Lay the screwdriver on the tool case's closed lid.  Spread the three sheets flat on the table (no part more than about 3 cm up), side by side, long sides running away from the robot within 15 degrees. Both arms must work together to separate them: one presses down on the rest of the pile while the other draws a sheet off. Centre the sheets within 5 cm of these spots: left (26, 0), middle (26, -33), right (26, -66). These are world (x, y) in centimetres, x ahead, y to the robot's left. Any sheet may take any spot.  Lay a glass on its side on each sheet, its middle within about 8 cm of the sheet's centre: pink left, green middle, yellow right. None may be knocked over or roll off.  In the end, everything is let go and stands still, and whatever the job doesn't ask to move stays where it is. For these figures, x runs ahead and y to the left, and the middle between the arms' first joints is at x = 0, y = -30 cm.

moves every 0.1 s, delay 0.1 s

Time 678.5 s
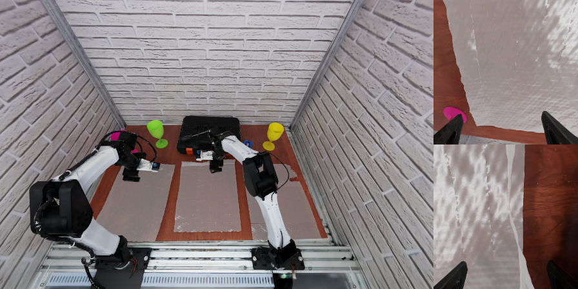C550 R499696374472596506503494600087 L417678351501599516495516401089

R492490485503502505500 L564499441494486494500
R493486477502502504500 L565503440494487494500
R493487469500501503500 L566506441495488493500
R494488464497500501500 L569507446497488492500
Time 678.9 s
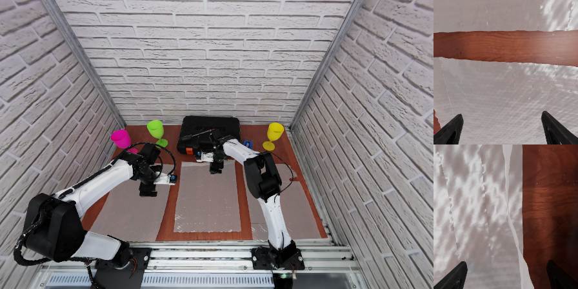C550 R499697372469594511505490599087 L440680331505599510499510400089

R497489462496499500500 L572508451499488491500
R505484461491499497500 L574508459502489490500
R513479459486498494500 L574510464503490489500
R514465466487499493500 L555510472503494492500
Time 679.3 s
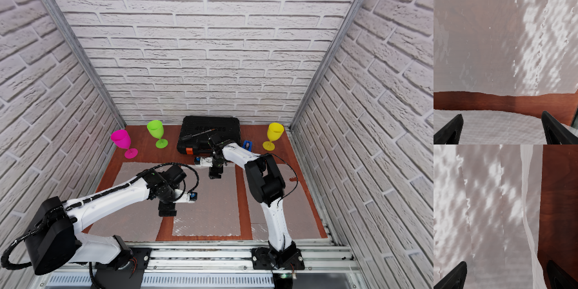C550 R499698364471596505504496600087 L463684313511599508500508400089

R513451474490499494500 L537511479501498496500
R494443511513500503493 L515514489499501502500
R479443540532501510493 L501518495497503507500
R474441546546502513481 L497524498495502510500
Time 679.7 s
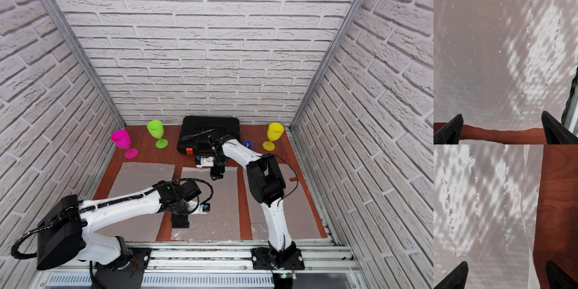C550 R501691363474597505504496600081 L471689307510599505499506400089

R472435546553503514485 L498525499495502511500
R478438529549504512478 L500519501496502508500
R484440519545504510486 L502511503498501505500
R490461506531503509488 L503506504500501504500
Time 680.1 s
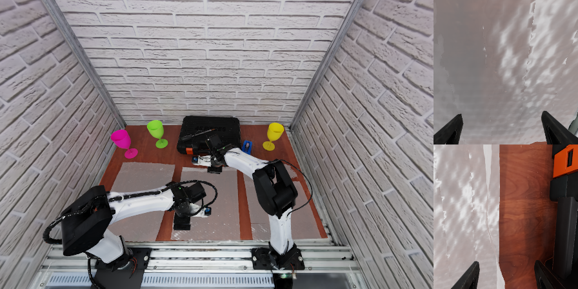C550 R496686369470588537504462592057 L469698306500600498498498400089

R494480498520501507495 L503506504500501503500
R495496497511500507500 L503508504499501504500
R496505495506499506500 L502511504499501504500
R499507490501499503500 L502510504
